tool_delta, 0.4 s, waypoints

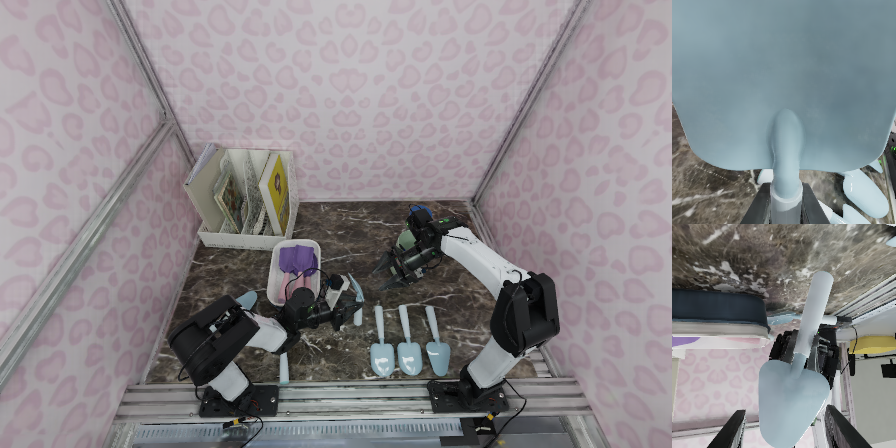R 131 708 386, -75 62 -22, 26 -2 -96, 47. L 68 773 343, 92 19 34, 38 -34 -86, 19. Camera 894, 1 77 64, 100 -1 0

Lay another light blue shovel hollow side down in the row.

R502502519498492509501 L553505498483523523481
